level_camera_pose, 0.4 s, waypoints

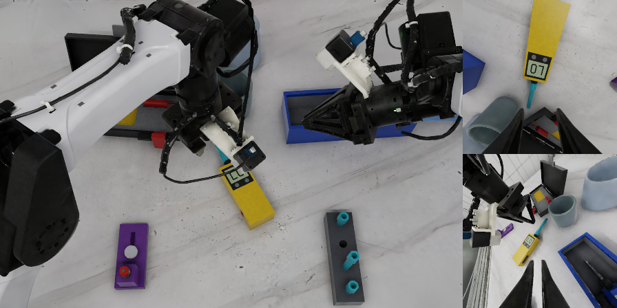R 115 584 371, -85 51 9, 36 46 81, 10. L -42 626 365, 6 100 0, -75 5 -66, 48. Camera 703, -1 88 47, 100 1 0
R529646343415551509536546581010 L489656341506600500425505434048

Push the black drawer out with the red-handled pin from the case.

R529646342415551509536546581009 L480653352531595496450513415038
